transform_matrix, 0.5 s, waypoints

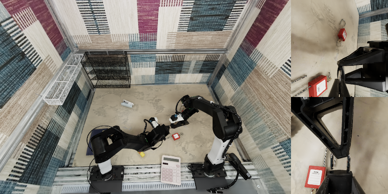R 266 -130 92, -29 62 -73, 91 41 -1, 31. L 245 -85 105, 63 -65 -42, 10 -47 88, 4. Camera -118 64 884, 63 0 -77, -3 -100 -2
right matrix: -0.294 0.912 -0.286 0.266 0.665 0.410 0.624 -0.130 0.687 -0.007 -0.727 0.092; gripper: 0.031
left matrix: 0.768 0.101 0.633 0.245 0.597 -0.471 -0.649 -0.085 0.233 0.876 -0.422 0.105; gripper: 0.004

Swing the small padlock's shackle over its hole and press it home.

right matrix: -0.272 0.913 -0.303 0.262 0.634 0.407 0.658 -0.123 0.724 -0.013 -0.690 0.099; gripper: 0.018
left matrix: 0.772 0.164 0.614 0.248 0.614 -0.444 -0.653 -0.099 0.166 0.881 -0.443 0.099; gripper: 0.000
